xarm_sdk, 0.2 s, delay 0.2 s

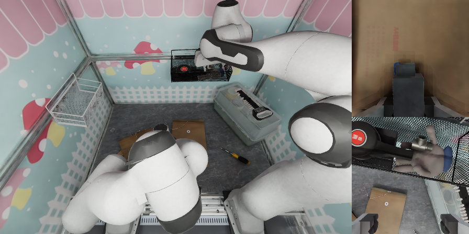R 537 -157 472, 19 -6 -98, 16 -98 9, 68. L 278 111 16, -1 -1 -100, 84 54 -1, 26. Camera -127 37 887, 63 0 -78, 0 -100 -1
right.set_servo_cartesian([537.1, -156.6, 471.8, 174.8, -10.3, 10.4])
right.set_gripper_position(743)
left.set_servo_cartesian([278.0, 111.3, 16.1, -179.3, 0.3, 122.8])
left.set_gripper_position(288)

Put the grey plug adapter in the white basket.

right.set_servo_cartesian([512.9, -154.7, 470.9, 174.3, -8.1, 12.8])
right.set_gripper_position(746)
left.set_servo_cartesian([276.9, 111.9, 38.0, -179.9, 0.0, 122.2])
left.set_gripper_position(0)
